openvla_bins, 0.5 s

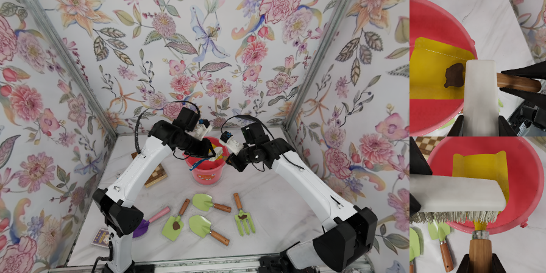R 104 98 703, -47 26 84, 64 -56 53, 21. L 20 70 680, 62 37 69, 75 -1 -66, 33. Camera 822, -3 -68 -73

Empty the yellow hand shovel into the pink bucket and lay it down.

128 128 128 128 128 128 0 128 128 129 128 128 128 0
